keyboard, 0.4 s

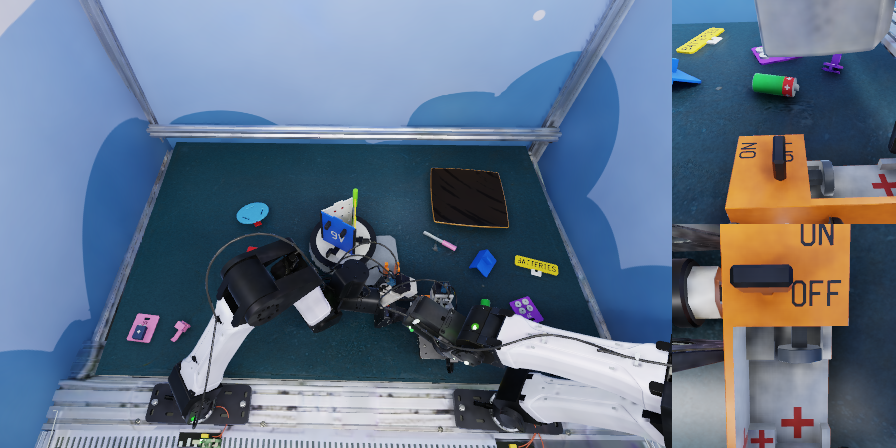R 209 803 252, 0 94 34, 100 0 -1, 39. L 177 806 329, 97 24 -2, -3 1 -100, 34. Camera 847, 0 82 57, 100 0 0

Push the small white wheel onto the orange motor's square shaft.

R> a1 w1 x11 L> a11 f1 s2 x1
